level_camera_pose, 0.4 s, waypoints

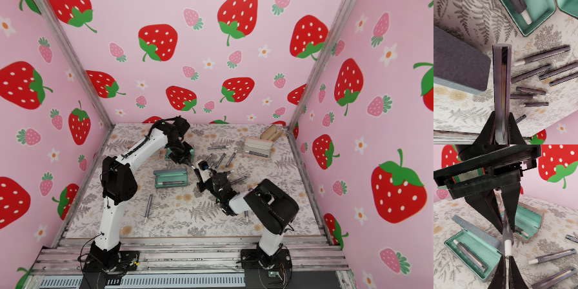R -72 766 484, -65 18 73, 75 0 67, 5. L -119 765 535, 30 95 3, 70 -24 67, 14. Camera 893, 2 76 65, 100 -3 0
R482692371435518573575500567005 L470691384530595503570476567014

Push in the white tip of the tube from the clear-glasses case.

R478692375435518574575500566004 L470692384530595503570476568000
